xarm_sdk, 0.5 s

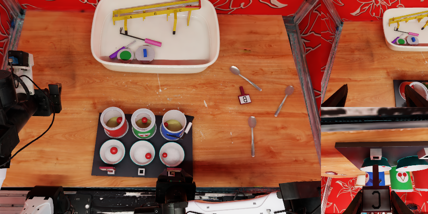R 92 -44 93, 70 -1 -71, 2 100 1, 41. L 275 303 267, 77 0 -64, 0 -100 -1, 80. Camera -12 18 860, 38 -3 -93, 1 -100 3
right.set_servo_cartesian([91.8, -44.2, 92.6, 179.3, 44.6, 178.2])
right.set_gripper_position(395)
left.set_servo_cartesian([275.3, 302.8, 267.3, -179.4, -50.0, -0.6])
left.set_gripper_position(778)

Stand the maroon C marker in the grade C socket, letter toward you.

right.set_servo_cartesian([92.0, -42.6, 82.0, 179.8, 43.2, 178.4])
right.set_gripper_position(0)
left.set_servo_cartesian([275.2, 302.9, 267.3, -179.4, -50.0, -0.6])
left.set_gripper_position(782)
